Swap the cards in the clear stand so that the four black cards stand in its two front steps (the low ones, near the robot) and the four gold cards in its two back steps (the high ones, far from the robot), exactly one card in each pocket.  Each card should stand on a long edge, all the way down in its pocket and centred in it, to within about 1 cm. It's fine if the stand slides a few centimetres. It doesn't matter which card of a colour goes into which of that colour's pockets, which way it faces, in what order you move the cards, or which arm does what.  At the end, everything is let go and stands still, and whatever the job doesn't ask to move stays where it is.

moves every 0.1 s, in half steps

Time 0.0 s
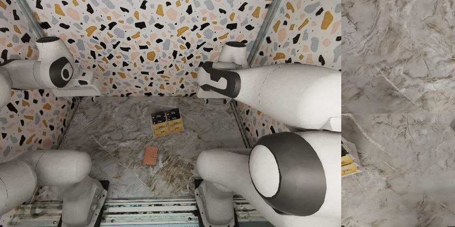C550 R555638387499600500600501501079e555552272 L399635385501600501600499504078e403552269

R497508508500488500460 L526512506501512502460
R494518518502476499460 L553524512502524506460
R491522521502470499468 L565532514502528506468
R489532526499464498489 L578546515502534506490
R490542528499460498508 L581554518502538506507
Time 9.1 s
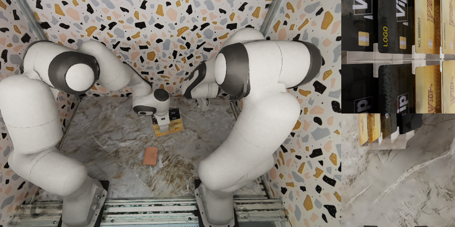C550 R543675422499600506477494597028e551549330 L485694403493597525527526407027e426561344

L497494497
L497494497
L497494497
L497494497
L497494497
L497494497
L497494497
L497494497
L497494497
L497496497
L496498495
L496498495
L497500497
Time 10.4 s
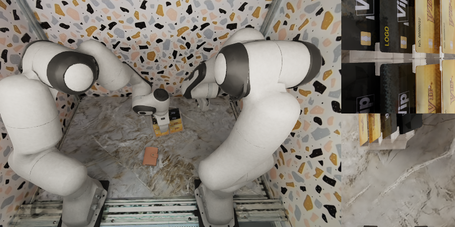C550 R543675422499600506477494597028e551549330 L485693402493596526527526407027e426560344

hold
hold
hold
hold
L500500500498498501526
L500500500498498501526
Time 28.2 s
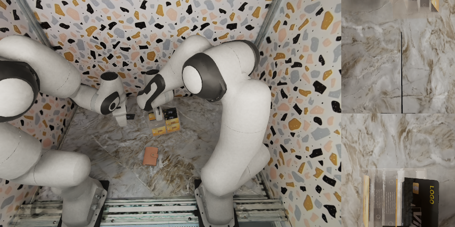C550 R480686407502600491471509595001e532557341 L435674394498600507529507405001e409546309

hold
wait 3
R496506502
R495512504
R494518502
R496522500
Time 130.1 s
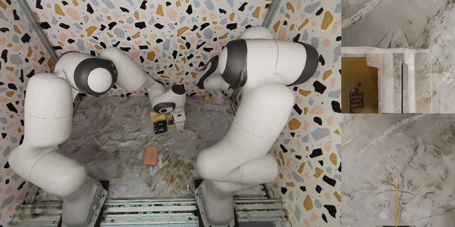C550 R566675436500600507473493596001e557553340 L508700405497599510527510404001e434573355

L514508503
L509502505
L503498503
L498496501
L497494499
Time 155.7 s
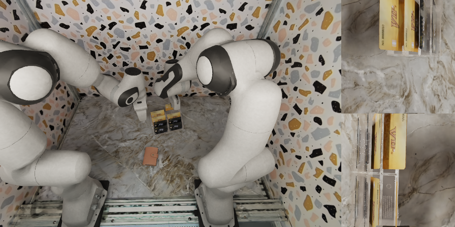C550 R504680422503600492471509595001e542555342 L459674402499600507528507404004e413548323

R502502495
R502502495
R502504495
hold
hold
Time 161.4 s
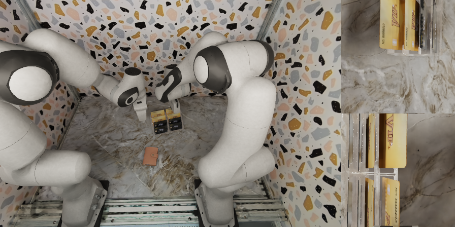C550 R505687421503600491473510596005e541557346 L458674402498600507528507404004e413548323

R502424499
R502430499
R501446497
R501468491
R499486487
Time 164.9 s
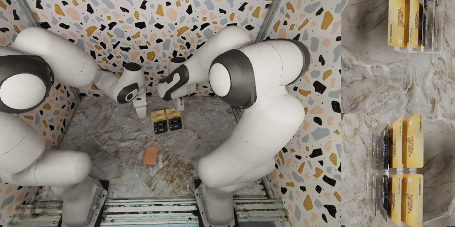C550 R508668413499600501473498596078e546548325 L457668403495600508530509405077e413547317

R516470465507500501500 L509480496498504494500
R515474468507500501500 L509480496497504493500
R514476470507500501500 L508482494495504493500
R514476470507500501500 L508482494495504493500
R512476471 L509482496498504494500
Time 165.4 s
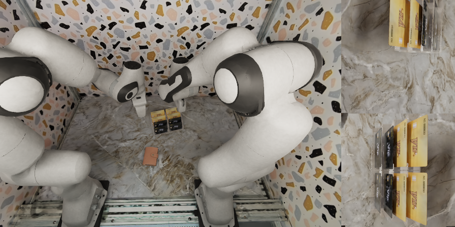C550 R510666410498600505473495596078e547547320 L457666403495600508530509405077e413547316

R511480476 L509484496497504493500
R509484479 L509486496497504493500
R506486482 L509490496497504493500
R506490484 L509490496498504494500
R505490485 L509492496496504495500
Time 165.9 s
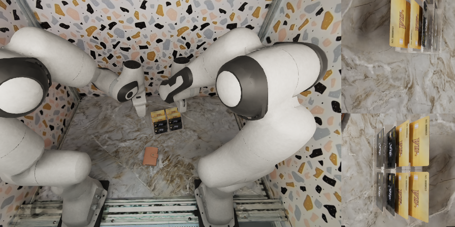C550 R510664409498600506473494596078e548546317 L457665403496600508530509405077e413547315

R505490487 L509492496496504495500
R504492490 L507492497498504494500
R501494493 L506494498
L501496497
hold
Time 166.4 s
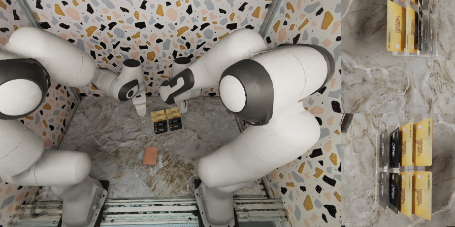C550 R511663407498600507473493596078e549546314 L459664402498600507528508404077e413546314

R499502503
R500504504 L497502499
R500504504 L497504499
R500504504 L497504499
R500504504 L497504499
R500504504
R500504504
R500504504
R500504504
R500504504
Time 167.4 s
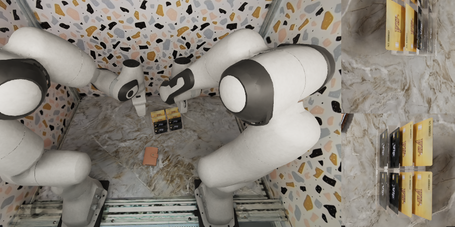C550 R511663407498600507473493596078e549546314 L458664402498600507529507404077e413546314

R500502504
R498502505
R498500505
R498498505
R498498505
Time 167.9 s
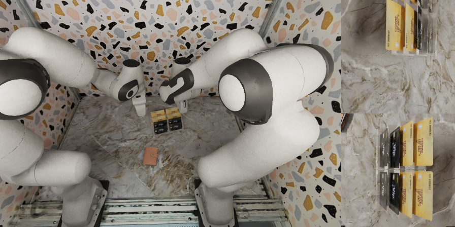C550 R511663407498600506473494596078e549546314 L458664402498600507529507404077e413546314

R499498503
hold
hold
hold
hold
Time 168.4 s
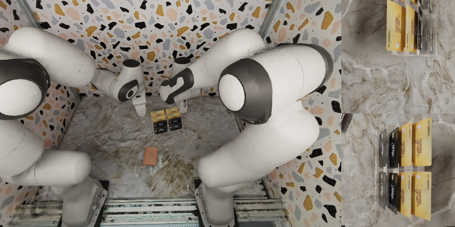C550 R511663407498600506473493596078e548546315 L458664402498600507529508404077e413546314

hold
hold
hold
hold
hold
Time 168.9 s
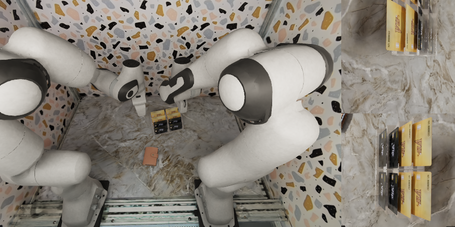C550 R511663407498600506473493596078e548546315 L458664402498600507529508404077e413546314

hold
hold
hold
hold
hold
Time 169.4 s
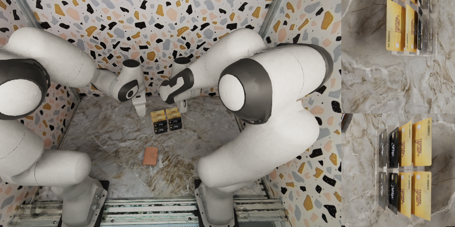C550 R511663407498600506473493596078e548546315 L458664402498600507529508404077e413546314

done
